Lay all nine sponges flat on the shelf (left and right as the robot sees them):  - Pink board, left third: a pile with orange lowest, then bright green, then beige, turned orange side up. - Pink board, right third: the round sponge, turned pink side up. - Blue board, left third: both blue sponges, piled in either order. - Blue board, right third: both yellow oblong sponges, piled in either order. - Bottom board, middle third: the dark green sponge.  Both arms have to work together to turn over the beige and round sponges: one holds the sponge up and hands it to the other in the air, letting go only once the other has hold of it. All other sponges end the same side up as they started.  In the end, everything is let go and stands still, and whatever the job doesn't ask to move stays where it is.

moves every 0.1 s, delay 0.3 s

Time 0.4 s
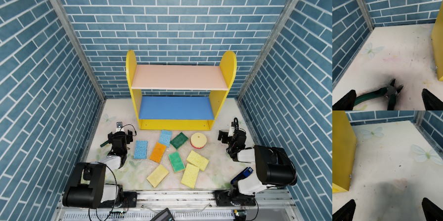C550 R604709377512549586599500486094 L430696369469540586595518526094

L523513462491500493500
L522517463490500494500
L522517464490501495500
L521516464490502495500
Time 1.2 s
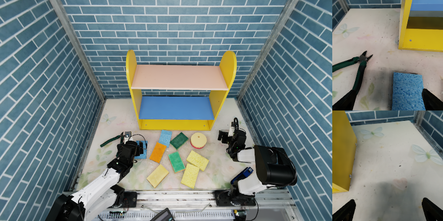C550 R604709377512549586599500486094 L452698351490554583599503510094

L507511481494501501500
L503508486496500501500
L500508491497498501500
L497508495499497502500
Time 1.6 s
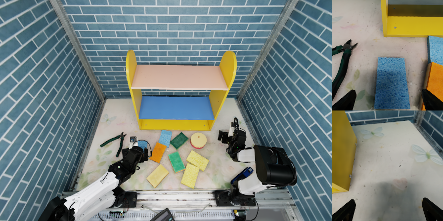C550 R604709377512549586599500486094 L460702343499561580600499501094

L496510498499497502500
L496511499499498502500
L497510500
L499508501
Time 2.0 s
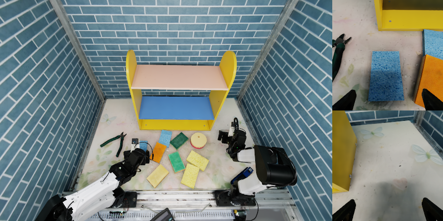C550 R604709377512549586599500486094 L463703341502563578600498499094

L499505501
L499501502
L498499502
L497500501
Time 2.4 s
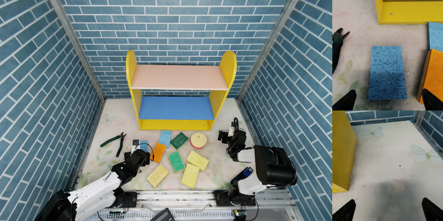C550 R604709377512549586599500486094 L463707340501565576600500499094

L496501501
L496501500
L496501500
L497500501
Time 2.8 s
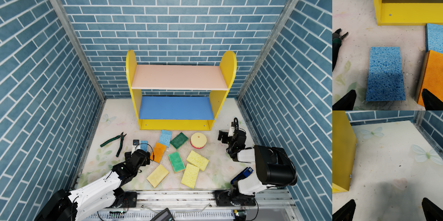C550 R604709377512549586599500486094 L463707340501565576600499499094

L498499501
hold
hold
hold
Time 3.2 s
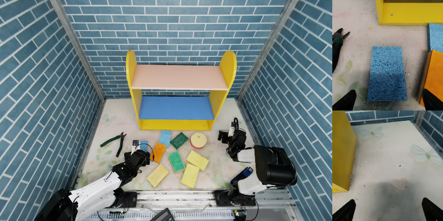C550 R604709377512549586599500486094 L462708340500564577600499500094

hold
L506503513505502496500
L512506526510502493500
L509518526507502495500
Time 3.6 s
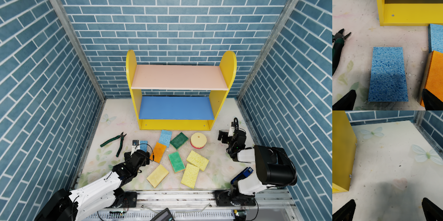C550 R604709377512549586599500486094 L462708341499564577600500501094

L507525520503503497500
L506521513500503498500
L506515509500503498500
L506507507501504497500
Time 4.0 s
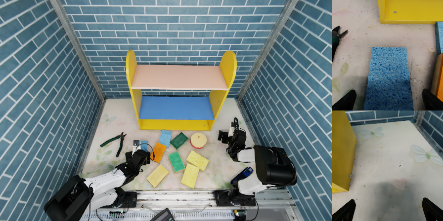C550 R604709377512549586599500486094 L461715344497563577600501503094

L505502504501504497500
L505500502500504498500
L505500501499503499500
L505500501499503499500
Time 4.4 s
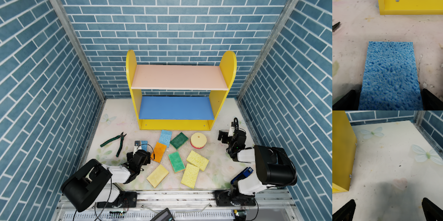C550 R604709377512549586599500486094 L461721346497564577600501503094

L505500501499503499500
L504500501
L503500501
L502500501
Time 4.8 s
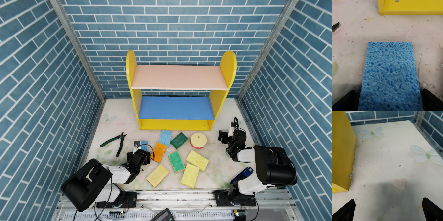C550 R604709377512549586599500486094 L461721346498564577600501502094

L502500501
L502500501500500499460
L501500501500500499460
L501500500500500499464
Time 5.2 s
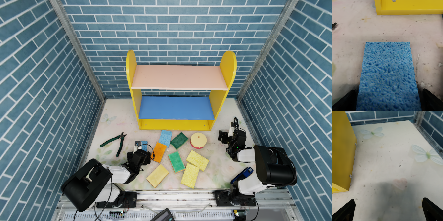C550 R604709377512549586599500486094 L462721346500564577600500500094

L500500500500500500478
L500500500500499500478
L500500500500499500478
L495498492495499503490
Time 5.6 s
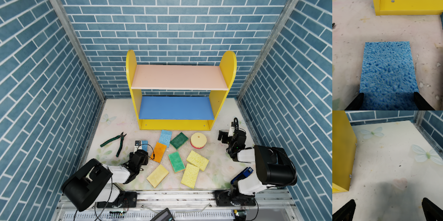C550 R604709377512549586599500486094 L462721346500564577600500500063

L489496483489499507490
L490473481492499506490
L493455480495500504490
L501446491499500502490
L505448502500500501490
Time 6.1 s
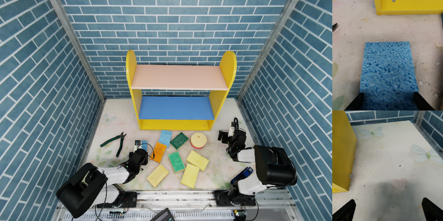C550 R604709377512549586599500486094 L462718346499566575600501500063

L511454514498499504490
L517455522496499505490
L521461523497500505490
L521467521499500505490
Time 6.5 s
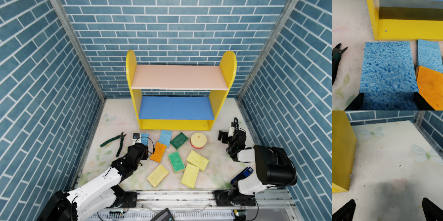C550 R604709377512549586599500486094 L466697347505561579600495498063

L515480513499500504490
L510487510499499505490
L502492505500498504490
L499494502501498503490
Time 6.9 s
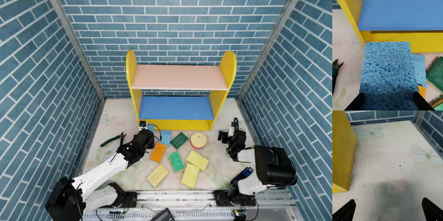C550 R604709377512549586599500486094 L475684356505563577600497496063

L496495500501498503490
L495495500501498502490
L496495500502498502490
L496495500502498502490
